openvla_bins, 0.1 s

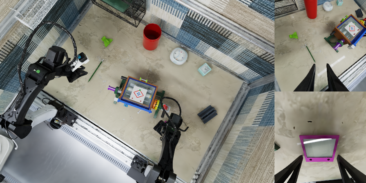R 160 238 1146, 0 18 98, 73 67 -13, 87. L -268 -104 981, 57 -5 82, 47 84 -27, 27. Camera 1189, 0 -18 -98

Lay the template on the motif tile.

128 128 128 128 128 128 247 128 128 128 128 128 128 75
